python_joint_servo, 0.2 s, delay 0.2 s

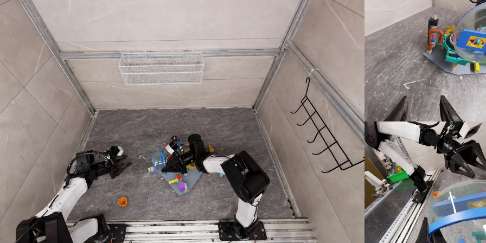R joints 32 106 47 41 -83 7, 219 31 170, -43 90 -4, 83 37 -41, 5. L joints 12 66 29 -12 54 43, 283 219 136, 54 -73 -43, -80 -59 0, 39. Camera -104 -50 896, 64 0 -77, -2 -100 -1
right.servo_j([0.565, 1.842, 0.825, 0.721, -1.440, 0.125])
right.gripper.move(0.005)
left.servo_j([0.202, 1.154, 0.501, -0.214, 0.943, 0.759])
left.gripper.move(0.039)

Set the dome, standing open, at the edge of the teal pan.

right.servo_j([0.557, 1.842, 0.821, 0.728, -1.421, 0.127])
right.gripper.move(0.000)
left.gripper.move(0.040)
